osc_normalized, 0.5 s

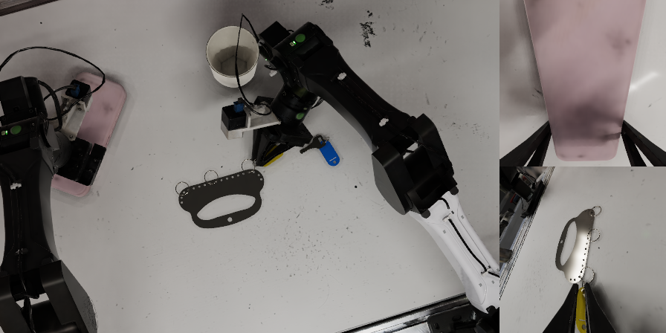R 369 -20 22, -50 62 -61, 84 19 -50, 12. L 465 285 31, 9 -9 -99, -61 -79 1, 90. Camera 189 55 1197, 14 -4 -99, -29 -96 0

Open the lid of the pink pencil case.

[0.004, -0.007, 0.005, -0.001, -0.003, -0.016, 0.74, -0.013, -0.005, -0.001, 0.010, -0.001, 0.023, -0.73]
